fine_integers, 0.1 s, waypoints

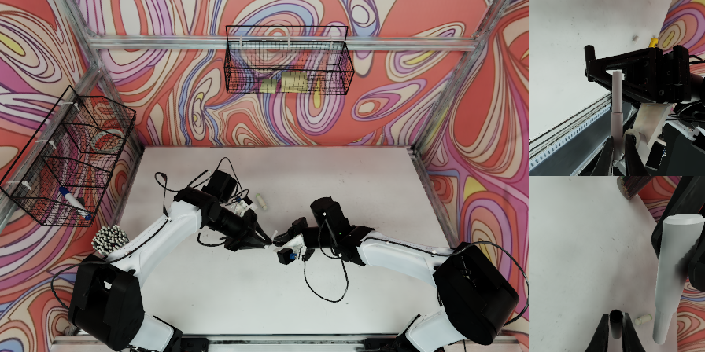R 260 19 123, 19 82 -53, 67 29 68, 11. L 220 57 188, -17 -78 -60, 17 -62 76, 10. Camera -119 56 880, 63 0 -78, 0 -100 0
25956,1929,12255,-10701,-23645,-14000,1084,22025,5672,18822,22270,955,-2821,955

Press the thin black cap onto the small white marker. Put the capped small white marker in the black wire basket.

26910,1722,12337,-11141,-23820,-14309,0,20085,6344,17818,22541,1604,-4108,0
